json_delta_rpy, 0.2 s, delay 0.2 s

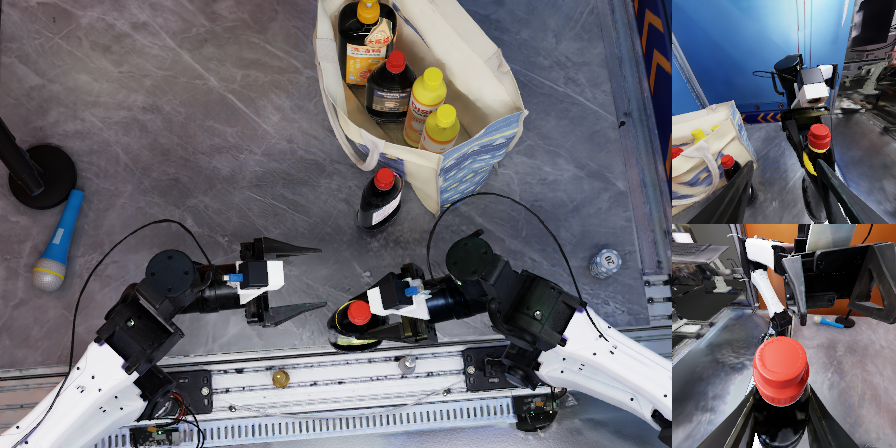R 59 -36 270, -9 94 -33, 100 9 -2, 40. L 106 25 328, 3 -100 -5, -99 -2 -10, 65. Camera -112 13 1376, 27 -2 -96, -8 -100 0

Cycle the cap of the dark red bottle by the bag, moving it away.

{"right": {"grip": 0.00}, "left": {"position": {"x": 17.4, "y": -6.4, "z": -19.2}, "rotation": {"roll": 2.4, "pitch": 1.4, "yaw": 4.7}}}
